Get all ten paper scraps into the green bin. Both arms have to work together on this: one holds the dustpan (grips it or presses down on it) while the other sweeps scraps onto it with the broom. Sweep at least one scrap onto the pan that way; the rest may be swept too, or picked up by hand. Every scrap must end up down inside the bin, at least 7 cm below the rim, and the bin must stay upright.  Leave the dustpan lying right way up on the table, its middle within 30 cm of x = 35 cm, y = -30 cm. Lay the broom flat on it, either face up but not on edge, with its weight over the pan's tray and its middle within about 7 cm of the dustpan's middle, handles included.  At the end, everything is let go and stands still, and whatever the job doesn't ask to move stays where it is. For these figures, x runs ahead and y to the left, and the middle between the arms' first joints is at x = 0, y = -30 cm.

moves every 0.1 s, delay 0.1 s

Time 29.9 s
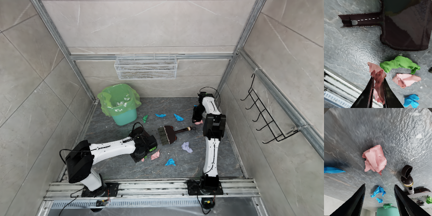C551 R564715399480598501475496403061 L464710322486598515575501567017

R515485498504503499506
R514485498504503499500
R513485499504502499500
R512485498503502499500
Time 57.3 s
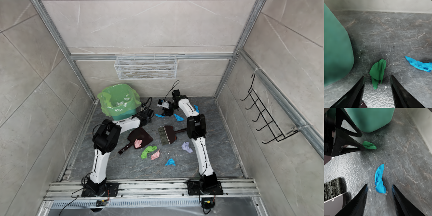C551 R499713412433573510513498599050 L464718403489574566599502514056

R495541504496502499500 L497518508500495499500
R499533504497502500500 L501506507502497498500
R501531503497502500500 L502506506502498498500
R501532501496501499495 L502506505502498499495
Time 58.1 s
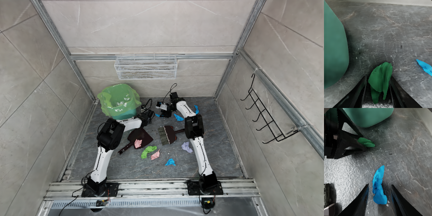C551 R496719413433573511513498599044 L463724405487574566598502518049

R502529498496501499495 L500505502500498500495
R502527497495501499495 L500505501499499500495
R502521497496501499495 L500505500499500500495
R501511498497501500495 L500505498499500500495
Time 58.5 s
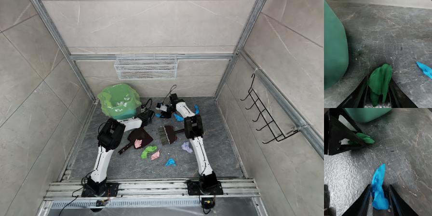C551 R496724413433574510514500599037 L463724406486573566598501520042

R501506499499501499495 L500505497498500501495
R502506498499500499495 L499504497498500501495
R502506498499500499495 L499504497498501501495
R503506498499500498495 L499504496498501501495
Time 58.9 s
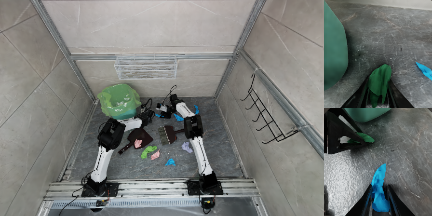C551 R496724413432573509514501599030 L463724406486573567598500520035

R503505498499500498495 L499504496498501501495
R503505499499500498495 L499504496498501501495
R503505499499500498495 L500504496498501501495
R502505499499500498495 L500504496498501501495
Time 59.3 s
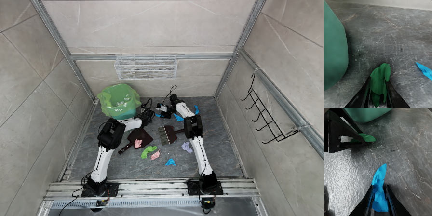C551 R496724413432573509514501599023 L463724406486573567598501521027

R502505499499500498495 L500504496498501500495
R502505499499500498495 L500504496498501500495
R502505499499500498495 L500504496498501500495
R502504498499500498509 L500504496498501500495
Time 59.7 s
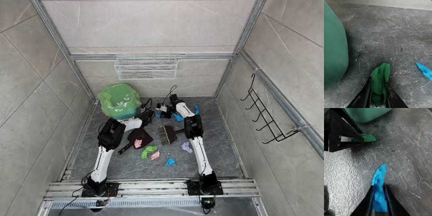C551 R496724413432573509514501599022 L463724406485573567598501521025

R502498498 L500498496498501500509
R502493499 L500493496
R508481497 L501481490
R513469496 L502468484
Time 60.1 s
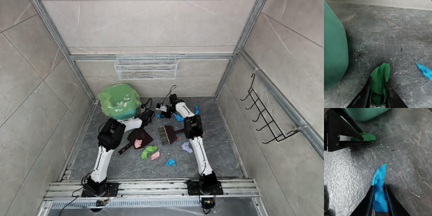C551 R496724413434575509514501599022 L463724406485573567598501521025

R526459494 L505458471
R537448493501500503500 L508448464
R530449496503500504500 L512449476506499496500
R516449499505500505500 L512453494509498495500
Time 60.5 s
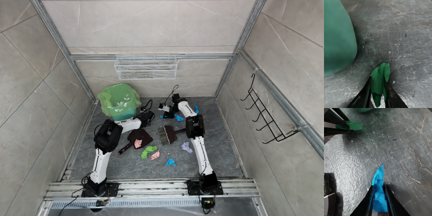C551 R505724411438578505515506599022 L462721395483579559598507518025

R498451502507498507500 L506463508510497495500
R488453501508497508500 L502469511510496496500
R486452502508497508500 L502469513510496496500
R486452503509497508500 L502468513510496496500
